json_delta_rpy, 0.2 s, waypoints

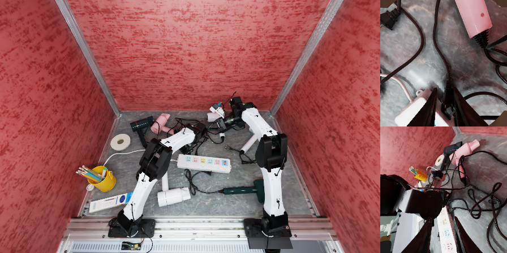R 450 -67 183, -6 87 -49, 70 -32 -64, 38. L 403 80 32, 22 29 -93, 68 -73 -7, 32. Camera -90 44 877, 62 0 -78, 0 -100 0

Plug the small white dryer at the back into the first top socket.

{"right": {"position": {"x": 0.3, "y": 0.7, "z": 1.9}, "rotation": {"roll": 0.3, "pitch": -0.2, "yaw": 0.1}, "grip": 0.41}, "left": {"position": {"x": 9.3, "y": -1.8, "z": -1.5}, "rotation": {"roll": -2.3, "pitch": -2.2, "yaw": -1.6}, "grip": 0.35}}
